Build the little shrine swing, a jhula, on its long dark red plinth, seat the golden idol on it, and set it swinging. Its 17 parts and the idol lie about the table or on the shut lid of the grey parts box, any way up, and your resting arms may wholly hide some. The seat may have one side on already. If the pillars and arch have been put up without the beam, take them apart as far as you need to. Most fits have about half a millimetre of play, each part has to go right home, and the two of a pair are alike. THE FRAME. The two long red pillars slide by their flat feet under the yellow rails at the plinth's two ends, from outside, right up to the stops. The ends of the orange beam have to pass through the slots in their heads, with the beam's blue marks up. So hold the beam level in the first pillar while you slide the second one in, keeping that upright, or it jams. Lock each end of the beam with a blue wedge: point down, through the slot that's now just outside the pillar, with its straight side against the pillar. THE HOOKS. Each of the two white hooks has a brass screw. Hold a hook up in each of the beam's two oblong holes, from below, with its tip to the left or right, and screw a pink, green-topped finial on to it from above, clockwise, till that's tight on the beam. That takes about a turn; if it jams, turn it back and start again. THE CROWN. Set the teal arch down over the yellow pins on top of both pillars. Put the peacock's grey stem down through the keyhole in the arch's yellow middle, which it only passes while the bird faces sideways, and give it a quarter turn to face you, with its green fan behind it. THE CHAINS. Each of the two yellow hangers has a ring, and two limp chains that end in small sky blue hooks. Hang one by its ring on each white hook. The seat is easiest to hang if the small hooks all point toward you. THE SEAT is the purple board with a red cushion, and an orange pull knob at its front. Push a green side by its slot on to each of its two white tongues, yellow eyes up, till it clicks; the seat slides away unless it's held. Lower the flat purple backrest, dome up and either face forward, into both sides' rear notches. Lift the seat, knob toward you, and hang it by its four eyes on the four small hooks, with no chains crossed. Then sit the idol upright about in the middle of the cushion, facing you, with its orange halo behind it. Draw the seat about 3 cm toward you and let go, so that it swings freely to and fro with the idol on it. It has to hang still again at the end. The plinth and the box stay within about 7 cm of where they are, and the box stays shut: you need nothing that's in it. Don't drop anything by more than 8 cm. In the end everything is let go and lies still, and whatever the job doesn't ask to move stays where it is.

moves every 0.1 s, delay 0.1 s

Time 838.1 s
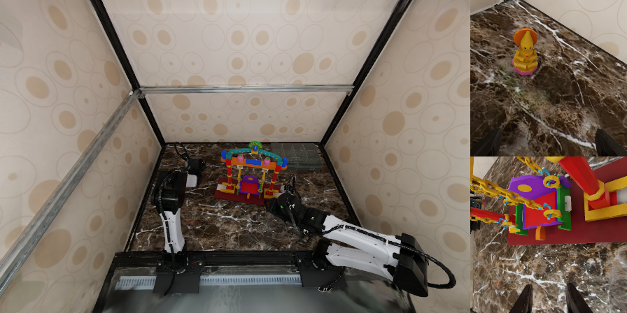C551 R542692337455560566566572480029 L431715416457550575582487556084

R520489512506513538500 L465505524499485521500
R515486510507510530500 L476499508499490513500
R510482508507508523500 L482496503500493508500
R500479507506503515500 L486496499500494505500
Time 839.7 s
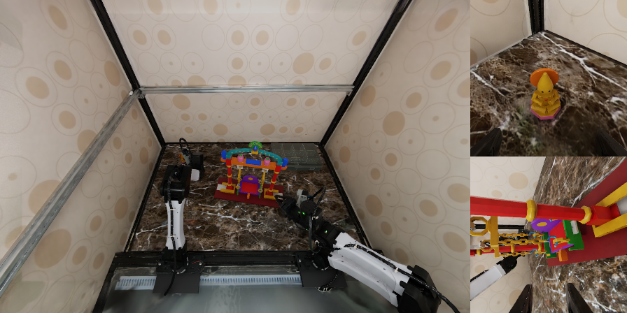C551 R550687340450538578535591479029 L423716420443543570577499564084

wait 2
L500503505500503499500
L500506510500506498500
L494510515500507499500
L489511518500507499500
L492507515500506499500
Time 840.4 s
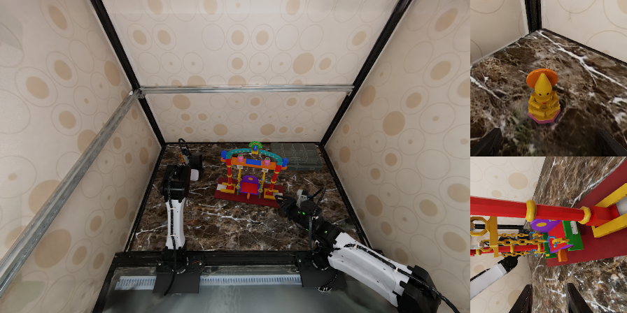C551 R550687340450538578535591479029 L421719423445543571579499562084

L493505514500505499500
L495502513501504499500
L496502513501503499500
L495503510
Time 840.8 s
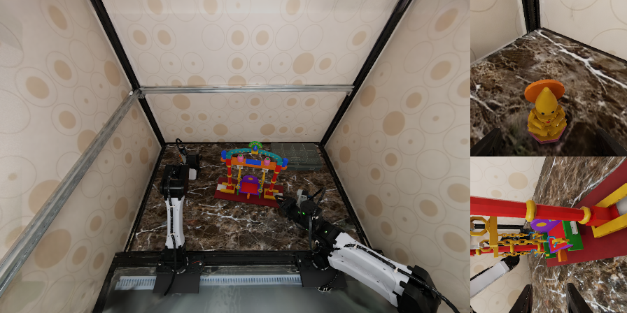C551 R550687340450538578535591479029 L417721426446543572580499560084

L496504508
L496503508500501500500
L497503508
L497500508
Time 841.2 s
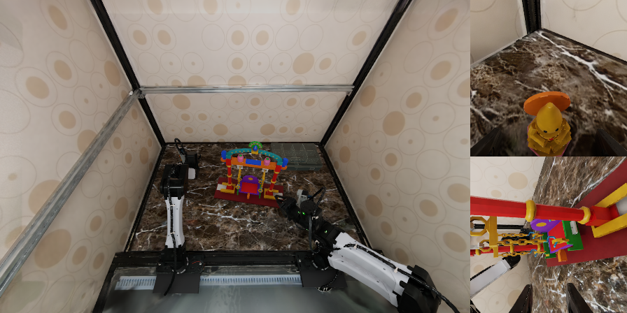C551 R550687340450538578535591479029 L415722428445543572579499561084

L496498507501501500500
L497498505
L498500503
L500501502
